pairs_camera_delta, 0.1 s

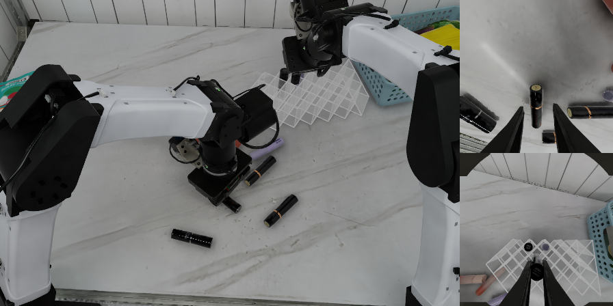R 141 -187 860, -12 -2 99, 98 -18 11, 19. L -13 73 804, 4 56 83, 66 -64 40, 43. Camera 728, -1 -57 -82

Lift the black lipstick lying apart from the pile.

R: position x=+0 y=+5 z=+13 rotation rx=-0.8 ry=+0.6 rz=+0.2 grip=-13 | L: position x=-1 y=+8 z=+8 rotation rx=-0.8 ry=-0.8 rz=+1.2 grip=+1
